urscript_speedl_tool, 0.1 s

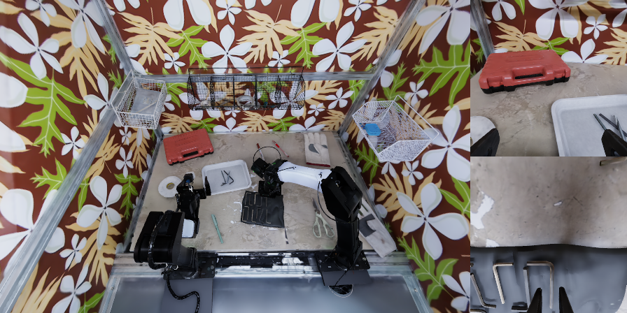R 141 855 412, -2 100 2, 99 2 -13, 13. L -196 767 454, -6 18 98, 100 -3 7, 94. Camera 892, -1 79 61, 100 2 0

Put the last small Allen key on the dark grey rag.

speedl(in_tool([0.003, 0.003, -0.006, -0.01, -0.03, 0.00]), a=5) # right
rq_move(219) # right
speedl(in_tool([0.000, 0.000, 0.000, 0.00, 0.00, 0.00]), a=5) # left
rq_move(0) # left
